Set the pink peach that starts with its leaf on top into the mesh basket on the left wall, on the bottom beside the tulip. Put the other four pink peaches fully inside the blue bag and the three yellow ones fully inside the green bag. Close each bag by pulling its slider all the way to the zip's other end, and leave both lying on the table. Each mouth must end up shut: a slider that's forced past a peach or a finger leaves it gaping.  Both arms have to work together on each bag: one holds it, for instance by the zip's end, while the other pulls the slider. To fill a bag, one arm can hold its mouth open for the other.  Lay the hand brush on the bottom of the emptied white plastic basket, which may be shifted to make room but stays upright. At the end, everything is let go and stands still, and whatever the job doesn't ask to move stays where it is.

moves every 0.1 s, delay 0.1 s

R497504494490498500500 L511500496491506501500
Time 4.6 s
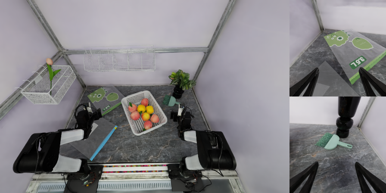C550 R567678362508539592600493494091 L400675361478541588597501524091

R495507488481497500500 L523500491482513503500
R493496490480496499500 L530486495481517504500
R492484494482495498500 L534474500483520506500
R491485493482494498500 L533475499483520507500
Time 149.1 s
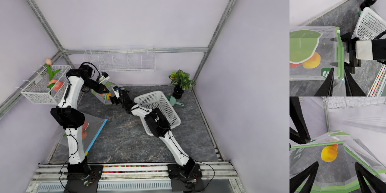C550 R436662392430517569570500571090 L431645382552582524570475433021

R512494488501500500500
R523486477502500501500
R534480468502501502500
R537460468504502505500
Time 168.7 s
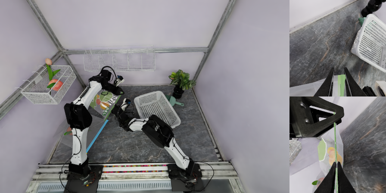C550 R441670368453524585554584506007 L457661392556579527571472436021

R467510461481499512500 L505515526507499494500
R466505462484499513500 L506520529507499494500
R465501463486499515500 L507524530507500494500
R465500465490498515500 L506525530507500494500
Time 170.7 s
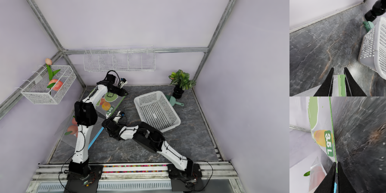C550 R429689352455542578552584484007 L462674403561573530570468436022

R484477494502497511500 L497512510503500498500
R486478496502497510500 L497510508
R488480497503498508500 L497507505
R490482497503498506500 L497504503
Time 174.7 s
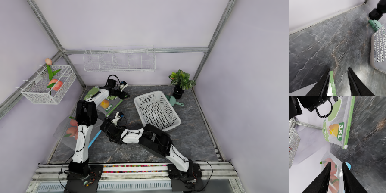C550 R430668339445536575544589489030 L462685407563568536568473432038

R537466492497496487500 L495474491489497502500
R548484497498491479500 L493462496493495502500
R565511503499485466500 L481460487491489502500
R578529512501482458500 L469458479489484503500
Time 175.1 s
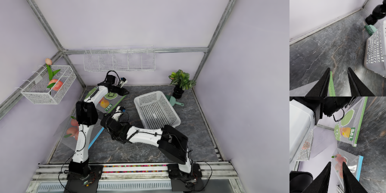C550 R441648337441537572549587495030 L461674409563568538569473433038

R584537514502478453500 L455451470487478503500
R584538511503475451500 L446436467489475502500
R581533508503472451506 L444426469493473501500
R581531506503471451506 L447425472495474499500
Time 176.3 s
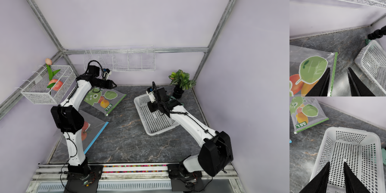C550 R516650359463573558583498556035 L440647399547573549588467465038

R568529503500474487500 L499494495
R566532502499474489500 L500491497
R564533502498474492500 L500491500
R562536503496474493500 L501493501
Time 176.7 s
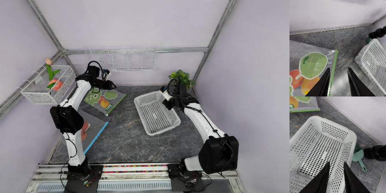C550 R542653364462573557570483569035 L439646397546575549589467467038

R562532507497474494500 L501497502
R562527509499475495500 L501499502
R560526514502476495500 L500499502
R557528518504477494500 L500499502
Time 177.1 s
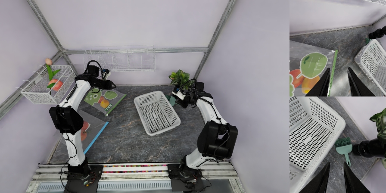C550 R568657372460574554555472579035 L439646397546574549589467467038

R538540519501481496500 L500499502
R522550519499486499500 L501499502
R504562515493490503500
R497567515491494506500
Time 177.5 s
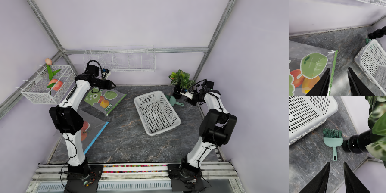C550 R581666380459575552541464584035 L439645397546574549589467467038

R496551509491497506500
R494534502493499506500
R493518497495499506500
R493514496495499505500
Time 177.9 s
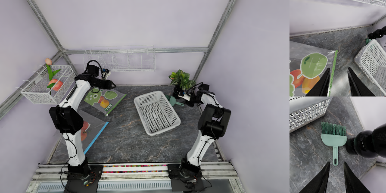C550 R582675384457575550539465585035 L439645397546574549589467467038

R493515494494500506500
R493516493493500506500
R493516493493500506500
R495515493493500504500
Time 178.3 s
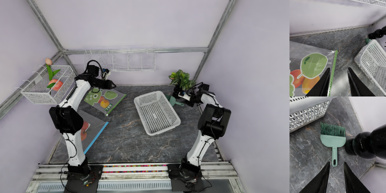C550 R581676384455575550539466586035 L439645397546574549589467467038

R496511495494500503500
R498505497497501502500
hold
hold
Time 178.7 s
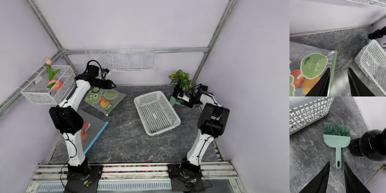C550 R580679382453576546540471587035 L439645397546574550589468467038

hold
R499509500496498504500
R498519501491495509500
R498526508491495509500
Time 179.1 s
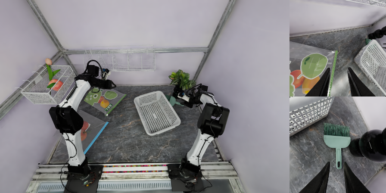C550 R579680384450575544540475588035 L439645397546574550589468467038

R497529510492495507500
R496524510496497504500
R498516514500498501500
R495515510
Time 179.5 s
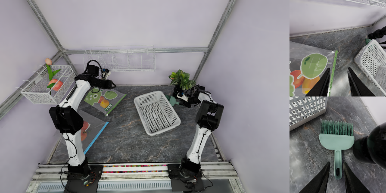C550 R579689388445575537539483591035 L439645397546574550589468467038

R494517507500498500500
R496514504
R498511502
R501505502500500500495
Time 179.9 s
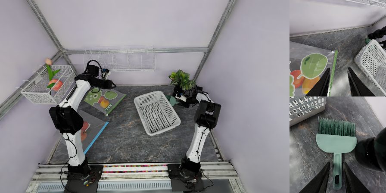C550 R577693389444575536537484591035 L439645397546574550589468467038

R501501503501500500495
R501501503501500500490
R501501503501500500490
R501502502501500500490
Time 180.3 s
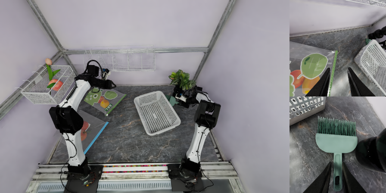C550 R577693389444575536537484591023 L439645397546574550589468467038

R500502501501500500490
R500502500500500500490
R500502499500500500492
R500502498499500500494
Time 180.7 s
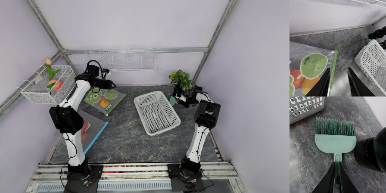C550 R577693390444574537537483591008 L439645397546574550589467467038

R500503498499500500495
R501503498
R501503498
R501503498
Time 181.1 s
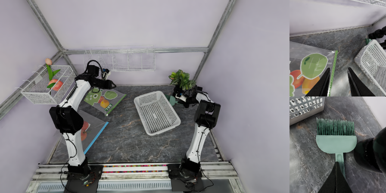C550 R577693390444574537537483591000 L439645397546574550589467467038

R501503498
R501503498
R501503498
R501503498
R501503498
R501503498
R501503498
R501503498
R500503498
R500503498
R500502498
R501502498
R501502498
R500502498
R500502498
R500502498
R499499496498500501514
R497496493496500502514
R499496499497500502538
R502496507498500502529
R503495510500500501514
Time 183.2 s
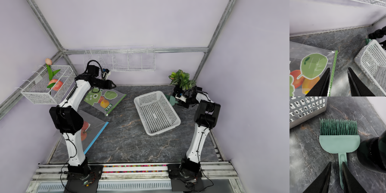C550 R577693388442574533538488592042 L439645397546574550589467467038

R502495509
R500500505
R499505504
R499505504
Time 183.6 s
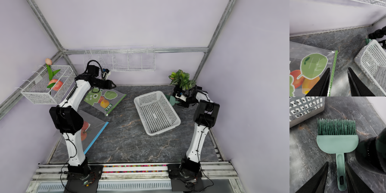C550 R577693390442574534538488592042 L439645397546574550589467467038

R500505504
R500505504
R500505504
R500505504
R500504503
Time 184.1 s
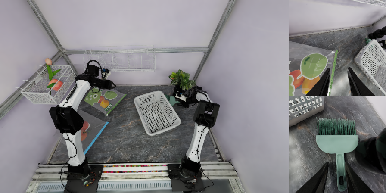C550 R577695390442574534538489592042 L439645397546574550589467467038

R500498504
R500498503
R500499503
R500499502
R500499502
R500499502
R500499502
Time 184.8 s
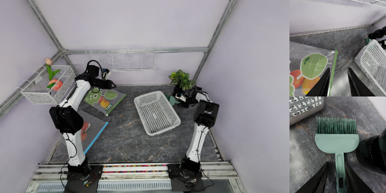C550 R577695390442574534538488592042 L439645397546574550589467467038

hold
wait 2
R500499501501500500495
R500499500501500500495
R500499500500500500490
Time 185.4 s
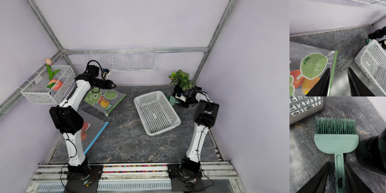C550 R577695391442574535538487592038 L439645397546574550589467467038

R500499499500500501490
R500499498499500501490
R500499499500500501490
R500498499500500501490
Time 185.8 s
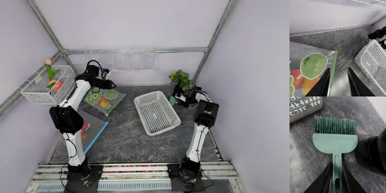C550 R577695391442574535538486591023 L439645397546574550589467467038

R500498499500500501490
R500498499500500501490
R500498499500500501495
R500498499500500501495
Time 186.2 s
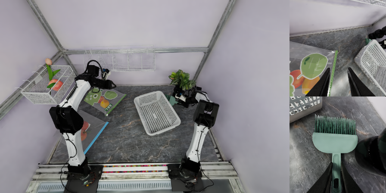C550 R577695391442574535538486592021 L439645397546574550589467467038

R500498499500500501495
R499498499500500501505
R499498499
R499498499
R499498499
R498498499
R498498499
R499499499
hold
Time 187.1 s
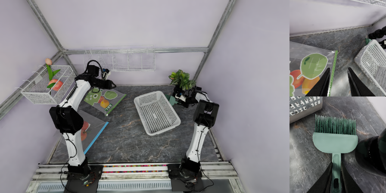C550 R577695391442574535538487592021 L439645397546574550589467467038

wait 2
R504495495502502499500
R508491489505505497500
R512487479505510496500
R517484474504515495500
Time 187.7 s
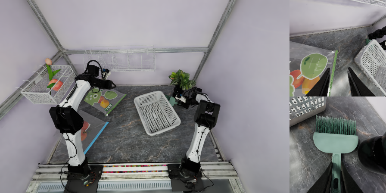C550 R576695385441572536540487591021 L439645397546574550589467467038

R523480474504520495500
R527476475505523494500
R528469476504527494500
R529464477504530493500
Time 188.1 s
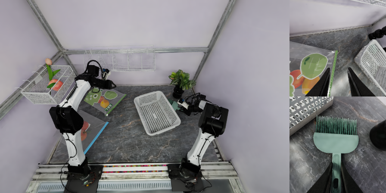C550 R579694369449575542557492582021 L439645397546574550589467467038

R525454479504532494500
R522448480503534494500
R516438488504534495500
R511431494504533495500
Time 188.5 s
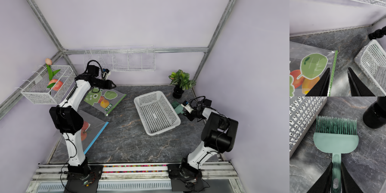C550 R582684357466578552578492563021 L439645397546574550589467467038

R504423503506530497500
R495420505508527499500
R498440507507520500500
R505457509507515499500
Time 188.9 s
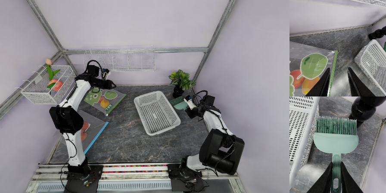C550 R579665356480577560590490543021 L439645397546574550589467467038

R510474510506510498500
R510480510506507497500
R509479511507505497500
R508478512508504496500
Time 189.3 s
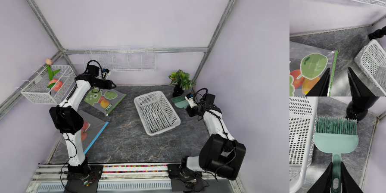C550 R580664355483578560592492537021 L439645397546574550589467467038

R507478512508503496500
R505479511508501497500
R503484508506500497500
R501491505504500498500
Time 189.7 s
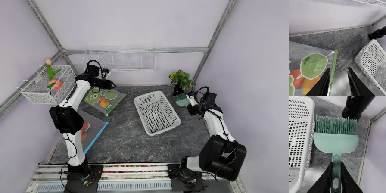C550 R581659358487575565593487534021 L439645397546574550589467467038

R500498502
hold
R500502499
R499503498
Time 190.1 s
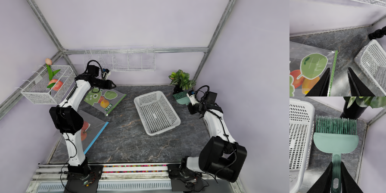C550 R582658359487574566593485534021 L439645397546574550589467467038

R499503498
R499503498
R499503498
R499503498
R499503498
R499503498
R500503499
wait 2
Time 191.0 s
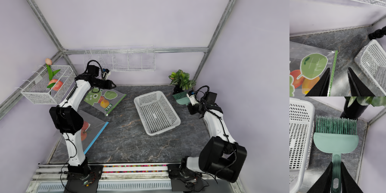C550 R581658359487574566593486534021 L439645397546574550589467467038

hold
R483501499500501499500
R465501498500502497500
R448500497501502497500
R446497499502504498500
R449497502502506499500
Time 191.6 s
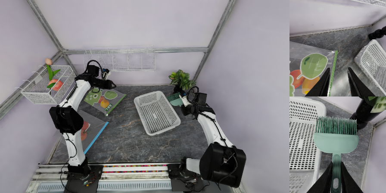C550 R564659357486575565591483539021 L439645397546574550589467467038

R449499504502507500500
R448502506502508501500
R446503508502508501500
R445503512503508503500
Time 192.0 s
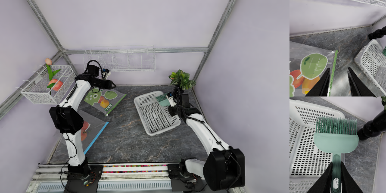C550 R543660356485574565590483540021 L439645397546574550589467467038

R444505516504507504500
R454511519505507504500
R463512522507507505500
R481523521507507504500
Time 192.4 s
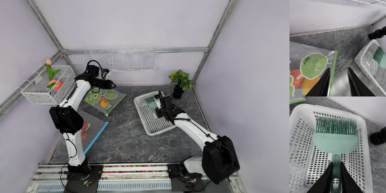C550 R524666357483574565590485541021 L439645397546574550589467467038

R492537517506506503500
R501553508502505501500
R502558504500504499500
R500543506501503500500
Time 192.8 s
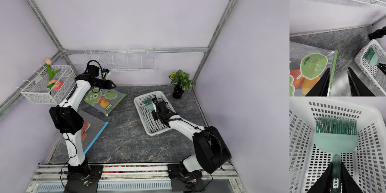C550 R523682357485575564591486538021 L439645397546574550589467467038

R499526510504503501500
R499516510504503501500
R500516508503502500500
R501514505
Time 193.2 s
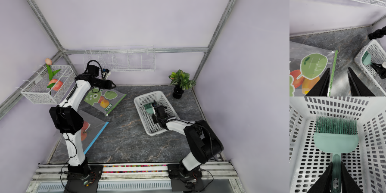C550 R523690358485575565592486537021 L439645397546574550589467467038

R502511503
R502506503
R502504504
R502505503
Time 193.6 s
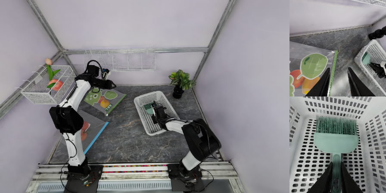C550 R523692358485574565592486537021 L439645397546574550589467467038

R502505502
R502505502
R502504501
R501501501
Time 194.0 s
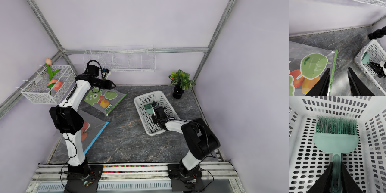C550 R523693358486574566592485536021 L439645397546574550589467467038

hold
hold
hold
hold
R500501500500500500518
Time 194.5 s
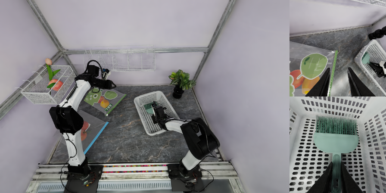C550 R523693359486574566592485536021 L439645397546574550589467467038

R500501500500500500518
R500501499499500500511
hold
hold
